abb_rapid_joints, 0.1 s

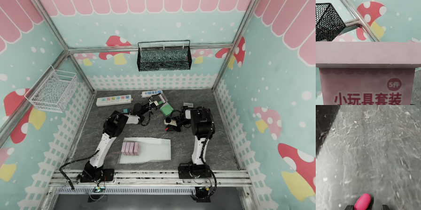R joints 2 114 59 -38 -53 -93, 303 -160 13, -6 79 -61, 100 7 -1, 25. L joints -35 147 91 81 31 28, 466 -123 181, 35 -87 36, -61 -50 -62, 65. Camera -152 -93 922, 60 0 -80, -3 -100 -2
T_ROB_R: MoveAbsJ [2.2,113.7,58.7,-38.0,-53.0,-93.3], vmax, fine, tool0;
T_ROB_R: g_MoveTo 24.6;
T_ROB_L: MoveAbsJ [-35.1,147.0,90.9,80.8,30.6,28.3], vmax, fine, tool0;
T_ROB_L: g_MoveTo 64.7;

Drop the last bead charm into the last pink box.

T_ROB_R: MoveAbsJ [2.2,113.9,58.9,-38.7,-52.0,-94.1], vmax, fine, tool0;
T_ROB_R: g_MoveTo 21.3;
T_ROB_L: g_MoveTo 60.3;
